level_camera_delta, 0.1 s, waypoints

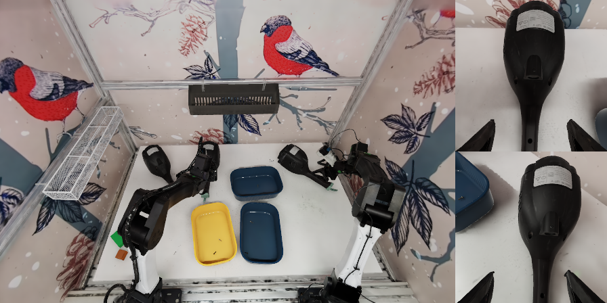R 426 784 600, -59 66 47, 62 -1 79, 73. L -107 785 590, 2 65 76, 100 -3 -1, 73. Camera 896, 0 74 67, 100 0 0

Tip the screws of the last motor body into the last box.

done
